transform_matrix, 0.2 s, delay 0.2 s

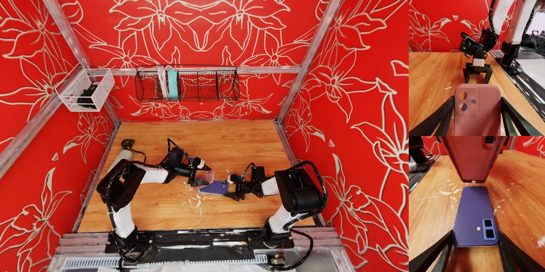R 231 -139 20, 18 88 -44, 98 -20 -1, 71. L 252 -39 117, -19 -96 -20, -98 19 5, 74. Camera -131 -14 866, 65 -1 -76, -2 -100 0
right matrix: 0.096 0.979 0.179 0.231 0.426 -0.203 0.881 -0.139 0.899 -0.008 -0.437 0.020; gripper: 0.071
left matrix: 0.010 -0.981 -0.191 0.252 -0.203 0.185 -0.961 -0.039 0.979 0.049 -0.198 0.117; gripper: 0.074

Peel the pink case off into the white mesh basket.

right matrix: 0.096 0.979 0.178 0.231 0.426 -0.203 0.882 -0.139 0.899 -0.009 -0.437 0.020; gripper: 0.030
left matrix: -0.032 -0.982 -0.184 0.251 -0.182 0.186 -0.966 -0.034 0.983 0.003 -0.184 0.131; gripper: 0.033
